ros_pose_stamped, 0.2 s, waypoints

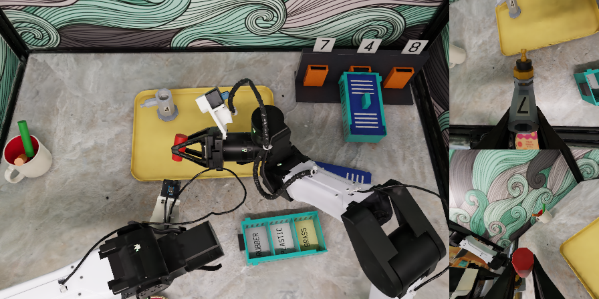R 331 87 220, 1 100 -5, 69 -5 -73, 24. L 175 117 171, 51 10 -86, -12 -98 -18, 36. Camera 3 2 901, 43 -1 -90, 0 -100 0
right_pose: {position: {x: 0.3306, y: 0.0874, z: 0.2197}, orientation: {x: -0.676, y: -0.265, z: -0.258, w: 0.637}}
right_gripper: {position: 0.0236}
left_pose: {position: {x: 0.1751, y: 0.1165, z: 0.1712}, orientation: {x: -0.960, y: 0.080, z: -0.257, w: 0.072}}
left_gripper: {position: 0.0359}

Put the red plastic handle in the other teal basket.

right_pose: {position: {x: 0.3340, y: 0.0872, z: 0.2308}, orientation: {x: -0.658, y: -0.274, z: -0.284, w: 0.641}}
right_gripper: {position: 0.0000}
left_pose: {position: {x: 0.1638, y: 0.1259, z: 0.1580}, orientation: {x: -0.964, y: 0.096, z: -0.226, w: 0.098}}
left_gripper: {position: 0.0000}
